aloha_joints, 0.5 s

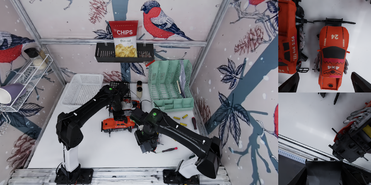R joints 54 85 81 -81 -3 32, 144 -83 183, -2 13 -99, 38 -92 -13, 54. L joints -35 112 107 -76 3 44, 323 58 160, 9 -14 -99, -98 -19 -6, 86. Camera -117 -41 903, 64 -2 -77, 1 -100 3
[-0.607, 1.961, 1.876, -1.326, 0.061, 0.760, 0.99, 0.946, 1.476, 1.406, -1.407, -0.059, 0.559, 0.62]

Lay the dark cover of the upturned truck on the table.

[-0.603, 1.961, 1.869, -1.393, 0.092, 0.816, 1.00, 1.260, 1.695, 1.300, -1.151, 0.010, 0.143, 0.15]
